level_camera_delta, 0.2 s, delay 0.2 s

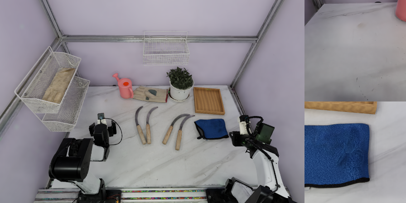R 440 761 400, -2 72 70, 100 1 2, 40. L -279 810 492, -25 37 89, 97 11 23, 93. Camera 887, 1 78 63, 100 -1 0

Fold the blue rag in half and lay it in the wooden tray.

R518523556500501500500
